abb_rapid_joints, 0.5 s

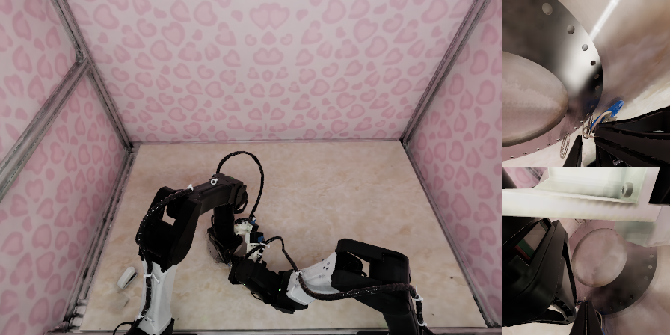R joints 70 116 50 31 28 60, 229 116 32, 67 53 -52, 20 -80 -57, 2. L joints -28 120 82 -77 12 30, 233 144 33, -47 3 -88, -73 -58 37, 14. Camera -123 56 879, 64 1 -77, -1 -100 -1
T_ROB_R: MoveAbsJ [70.4,116.3,49.9,31.0,27.6,59.7], vmax, fine, tool0;
T_ROB_R: g_MoveTo 1.6;
T_ROB_L: MoveAbsJ [-27.7,120.0,81.8,-76.9,11.6,29.7], vmax, fine, tool0;
T_ROB_L: g_MoveTo 13.9;

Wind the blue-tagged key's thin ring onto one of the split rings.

T_ROB_R: MoveAbsJ [70.4,116.5,49.7,31.2,27.6,59.6], vmax, fine, tool0;
T_ROB_R: g_MoveTo 0.0;
T_ROB_L: MoveAbsJ [-27.4,120.1,81.8,-75.3,11.0,29.7], vmax, fine, tool0;
T_ROB_L: g_MoveTo 14.2;
